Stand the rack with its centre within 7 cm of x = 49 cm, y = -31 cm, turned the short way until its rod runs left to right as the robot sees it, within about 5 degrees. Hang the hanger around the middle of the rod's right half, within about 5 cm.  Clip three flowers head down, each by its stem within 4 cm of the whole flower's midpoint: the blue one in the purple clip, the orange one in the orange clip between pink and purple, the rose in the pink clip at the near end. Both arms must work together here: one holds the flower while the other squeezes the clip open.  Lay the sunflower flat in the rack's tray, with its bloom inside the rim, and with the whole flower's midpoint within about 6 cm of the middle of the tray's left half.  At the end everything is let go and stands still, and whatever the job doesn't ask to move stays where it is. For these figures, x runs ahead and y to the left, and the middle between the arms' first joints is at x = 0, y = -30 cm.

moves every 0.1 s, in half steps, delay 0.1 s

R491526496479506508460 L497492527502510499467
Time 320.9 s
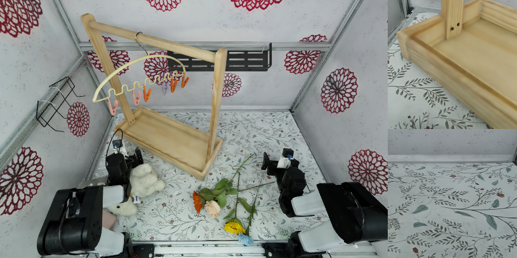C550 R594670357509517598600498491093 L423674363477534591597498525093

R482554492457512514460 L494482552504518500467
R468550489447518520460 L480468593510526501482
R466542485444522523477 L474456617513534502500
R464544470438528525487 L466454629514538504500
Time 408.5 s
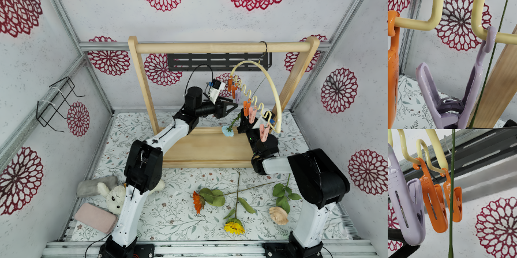C550 R556631388470463588583536543001 L546626393596503528527469409045

L510504506
L510504506
L510502506
L514504504
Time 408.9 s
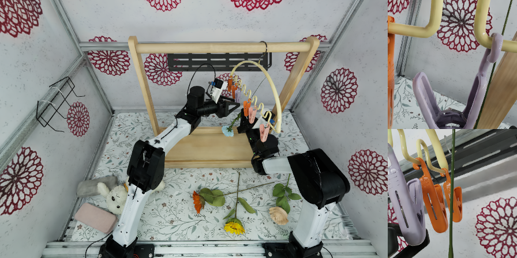C550 R556631388470463588583536543001 L547626394596503528528469409045

L515504505
L512504505
L506504503
L501504502
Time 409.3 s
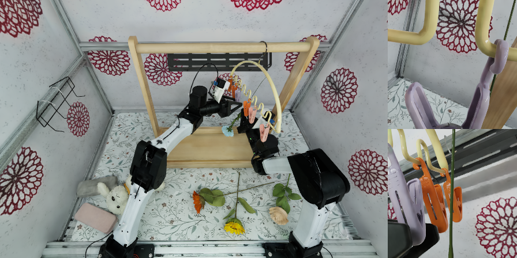C550 R556631388470463588583536543001 L550627394596503528528469409045

hold
hold
hold
L499492503
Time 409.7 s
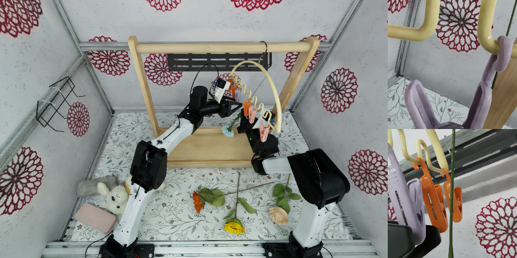C550 R556631388470463588583536543001 L550627394596503528528469409045

L499484505
L499474505
L497472506
L497474506
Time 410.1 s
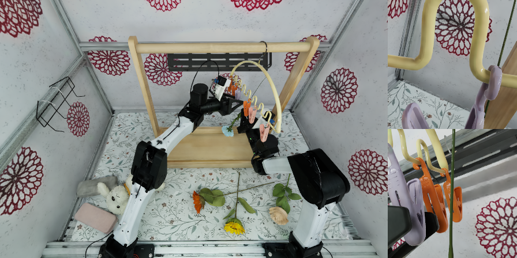C550 R556631388470463588583536543001 L550623395596503528528470409045

L497478506
L500482507
L499478505
L498488504
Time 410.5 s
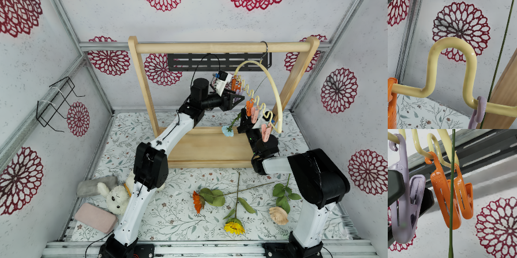C550 R556631388470463588583536543001 L550617396596502528528470409045

L497500499
L497508499
L497508499
L497506499
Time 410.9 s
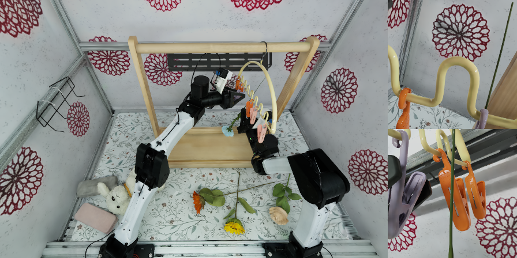C550 R556631388470463588583536543001 L550616396596503528528469409045

L497504499
hold
hold
hold
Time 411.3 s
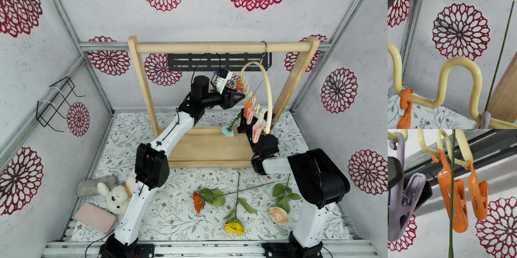C550 R556631388470463588583536543001 L550617396596503528528469409045

hold
hold
hold
hold
hold
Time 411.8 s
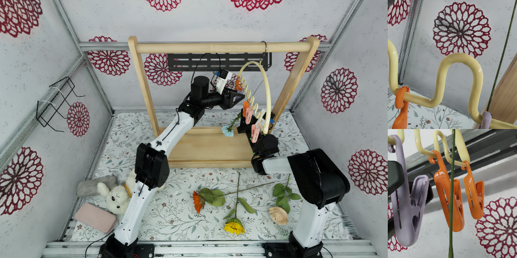C550 R556631388470463588583536543001 L550617396596504528528468409045

hold
hold
hold
hold
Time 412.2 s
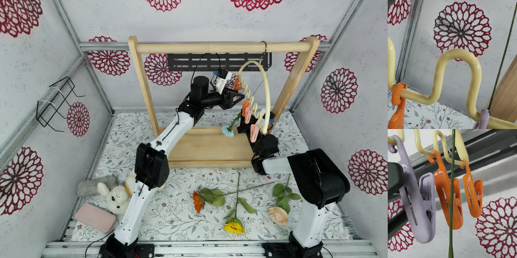C550 R556631388470463588583536543001 L550617396596504529528468409045

L501496497
hold
L501496497
L501496497
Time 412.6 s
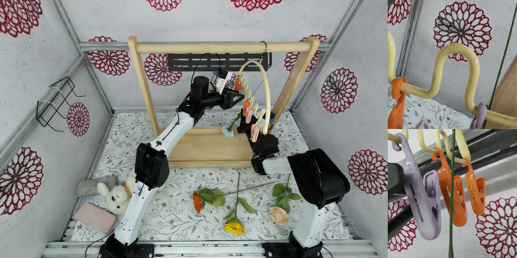C550 R556631388470463588583536543001 L550618396596504529528468409045

L501496497
L501496497
L501496497
L501494497
L501494497
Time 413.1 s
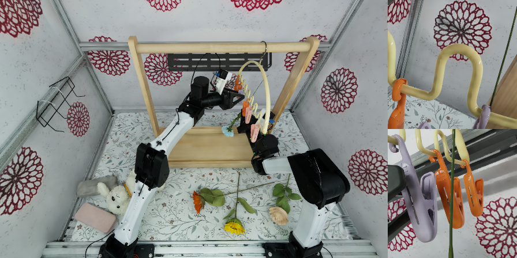C550 R556631388470463588583536543001 L550618396596504528528468410045

L501494497
L501494497
L502496503
L504496507
L510496508504500495500
L513504511504500491500
L519514512503500489500
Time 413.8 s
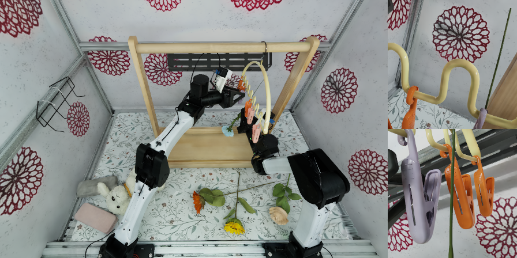C550 R556631388470463588583536543001 L550615396596502528528470409045

L522522515501500486500
L521528516500500488500
L520530514499498491500
L518530510
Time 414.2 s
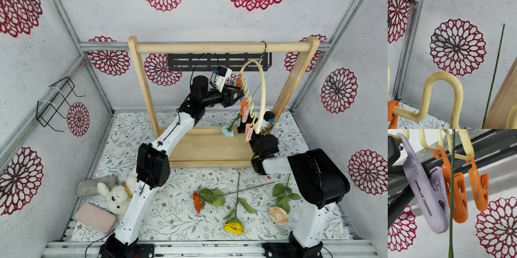C550 R556631388470463588583536543001 L551613397596495528525471408045

L515528510
L513526511
L510526513
L510528513
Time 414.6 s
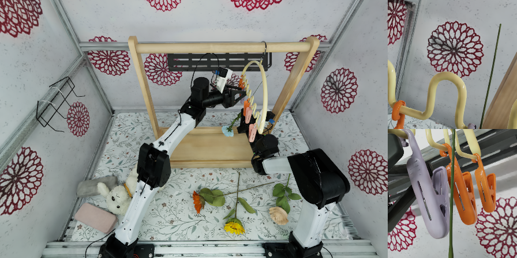C550 R556631388470463588583536543001 L552613397596493527524471407045

L509526511
L506514506
L502500503
L498492501
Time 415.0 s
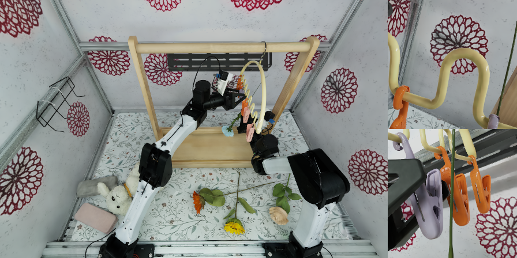C550 R556631388470463588583536543001 L553618398596494528525469408045

L498494501
L498496501
L497494499
L497494499
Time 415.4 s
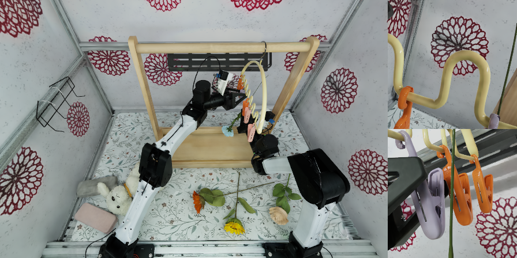C550 R556631388470463588583536543001 L553617398596494529526469408045

L497496499
L499496498
hold
hold
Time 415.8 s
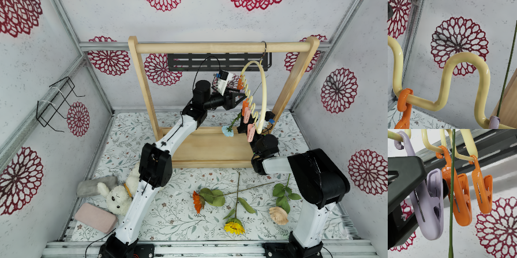C550 R556631388470463588583536543001 L553617398596494529526469408045

hold
hold
hold
hold
hold
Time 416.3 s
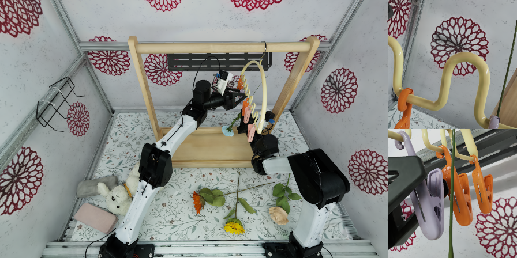C550 R556631388470463588583536543001 L553617398596494529526469408045

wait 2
R500500500500500500504 L499496498507502500494
L502494496514502501494
L502494492529502502489
L503494489541500503489
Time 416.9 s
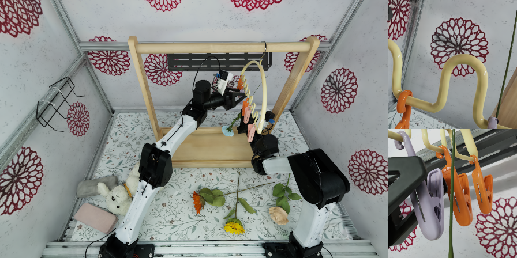C550 R556631388470463588583536543001 L553617398596493529526473407037

L501496490544500504489
L501500490542500505489
R502502508 L501502490528498497489
R505502516 L498502489516496488489
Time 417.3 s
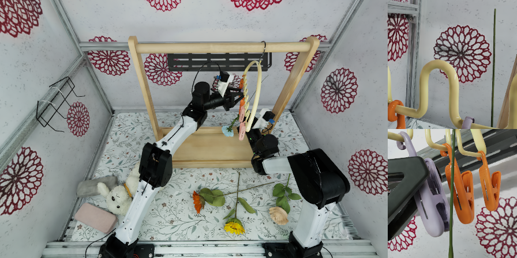C550 R556631388470463588583536543001 L553616397595487528527492404024

R507502524500502500500 L497500490509494476492
R506502529 L495498496505492469493
R504508526 L494498501501492474494
R506518529 L493496504504492475494
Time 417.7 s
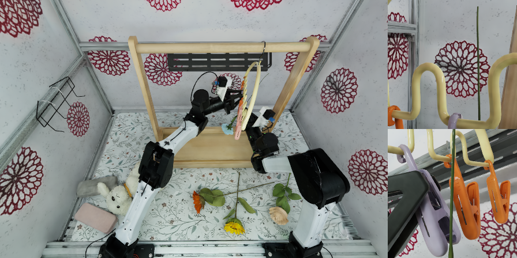C550 R556628389471460587583535544001 L553615396592474529528493404022

R508526530494504497500 L497496502507492473504
R509524532495504499500 L498498501506494471500
R510522533496504498500 L502502499506494471500
R513522534 L502500496507494473500
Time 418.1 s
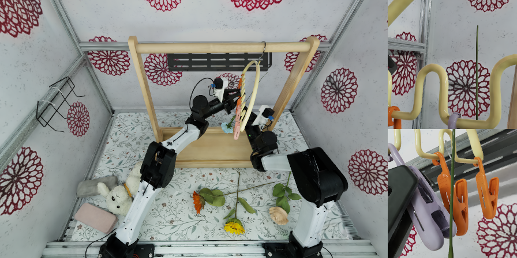C550 R556629392471461587583535543001 L552614397587462532531491405022

R514522531495504499500 L504502495507496480500
R511520523 L504502495506498487500
R508520518 L502500496505500493500
R507518517 L502502496505500497500
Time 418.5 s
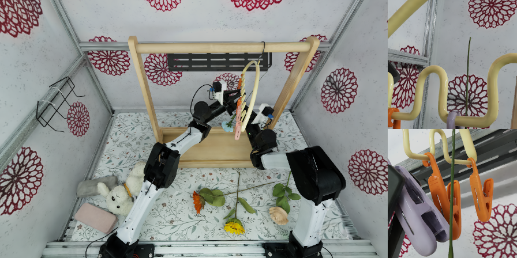C550 R556629393472462588583536542001 L552614397583455534533490406022

R507516517 L504502495
R507516517 L504502495
R505516513 L504502495
R505512509 L504502495
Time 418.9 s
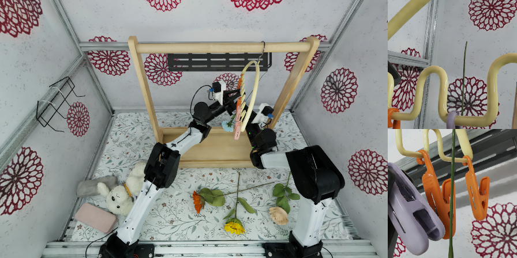C550 R557631395472463589584536541001 L551614397582454533533490406022

R502506503 L504502495
L504502495
L503502498
hold
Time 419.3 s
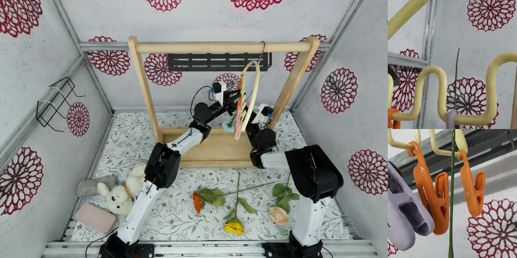C550 R557632396472464589584536541001 L552614397582453533532491406022

hold
hold
hold
hold
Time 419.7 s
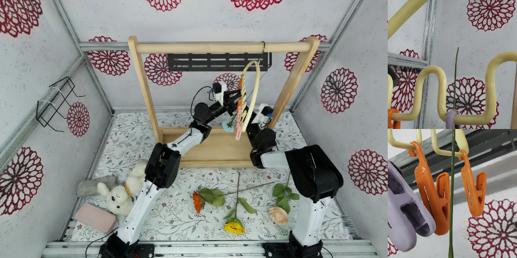C550 R557632396472464589584536541001 L552614397582453533533491406022

R499498498503502501500
R498496497
R498494492503510505500
R495488487504514507500
R498486485505518509500
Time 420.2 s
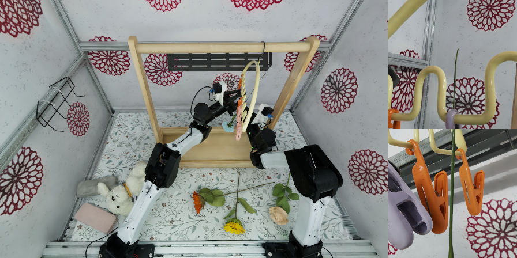C550 R558632396474463589584536540001 L552614397582453533533492406022

R494486482505520509500
R500490484504518507500
R504492486503516505500
R506494490501512502500
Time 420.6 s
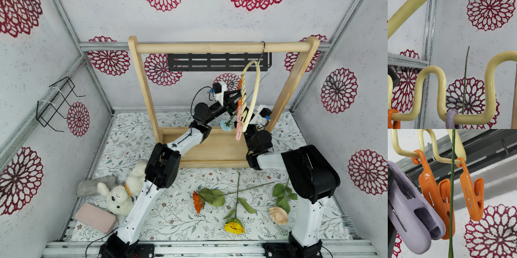C550 R556630394481461590585539535001 L552614397582453533533492406022

R504498491500508500500
R501498490
R498498489
R497498490
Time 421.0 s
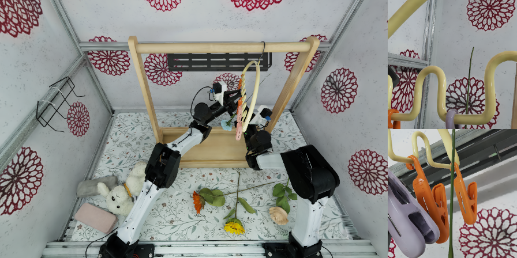C550 R557631394485461591586540532001 L552614397582453533533492406022

R498494492
R500490493
R501488495
R501488495
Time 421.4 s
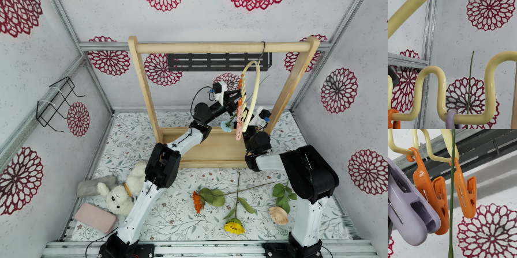C550 R557632393485462591587539531001 L552614396582453533533492406022

R501488497
R499492498
hold
hold
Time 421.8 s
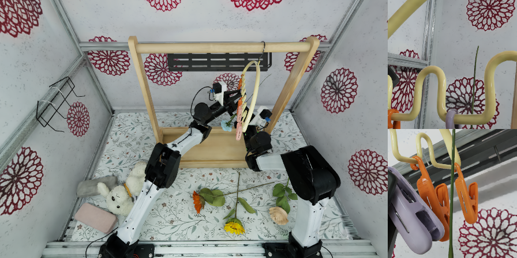C550 R557630393485461591587539531001 L552614396582453533533492406022

hold
R494500501504498502500
R489498502508498502500
R487498501508498502500
R484502505
R483508510
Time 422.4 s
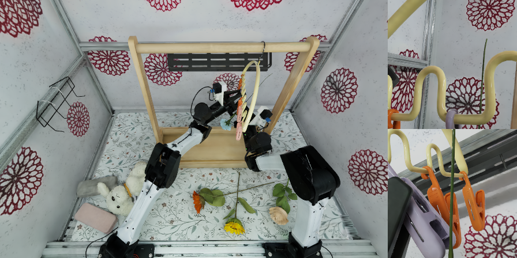C550 R556628392485457589586539533001 L552614396582453532533492406022

R482510513
R479510512
R477510511
R477512511
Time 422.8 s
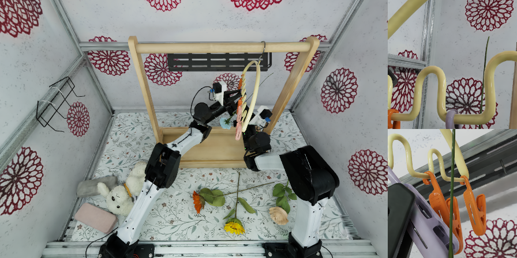C550 R556627392488456589586540532001 L552614396582453532532492406022

R477512511
R478512510498494497500
R478512510498494497500
R482512508
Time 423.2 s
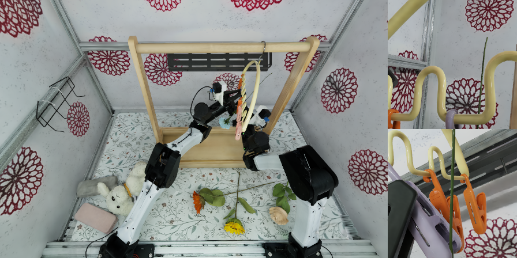C550 R554627392487456589586540532001 L552614396582453532532492406022

R490510506
R499512503
R502512503
R501510502
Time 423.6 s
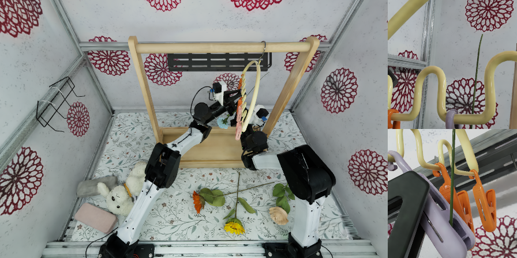C550 R553627393485456589586539534001 L552614396582453532532492406022

R503508501
R503508501
R503506501
R503506501
R503506501
R503506501
R503506501
R500506500
hold
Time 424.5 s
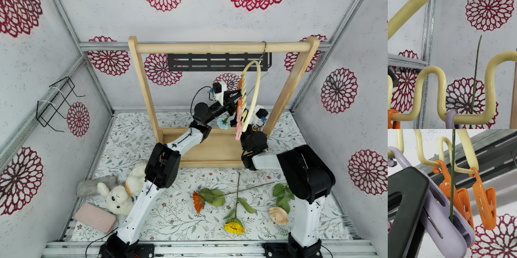C550 R552628393485457589586539534001 L552614396582453532532492406022

hold
hold
hold
R503500501500500500490 L499506505479508492521
L500510512458518483521
